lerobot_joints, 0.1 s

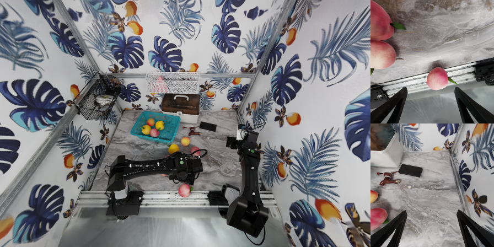R joints -21 57 48 -33 -13 -11, 299 -379 206, 75 -5 -66, -7 -100 -1, 93. L joints -78 107 92 -72 -3 -63, 83 -45 129, 4 -2 -100, -25 -97 1, 89. Camera -126 -63 895, 63 1 -78, 0 -100 0
{"right_j1.pos": -21.1, "right_j2.pos": 57.1, "right_j3.pos": 48.2, "right_j4.pos": -32.8, "right_j5.pos": -13.2, "right_j6.pos": -11.0, "right_grip.pos": 100, "left_j1.pos": -78.2, "left_j2.pos": 106.9, "left_j3.pos": 91.8, "left_j4.pos": -72.5, "left_j5.pos": -2.9, "left_j6.pos": -63.4, "left_grip.pos": 96}

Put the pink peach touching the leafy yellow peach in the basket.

{"right_j1.pos": -21.1, "right_j2.pos": 57.1, "right_j3.pos": 48.2, "right_j4.pos": -32.8, "right_j5.pos": -13.2, "right_j6.pos": -11.0, "right_grip.pos": 100, "left_j1.pos": -85.0, "left_j2.pos": 110.9, "left_j3.pos": 95.2, "left_j4.pos": -74.3, "left_j5.pos": -0.7, "left_j6.pos": -70.7, "left_grip.pos": 97}
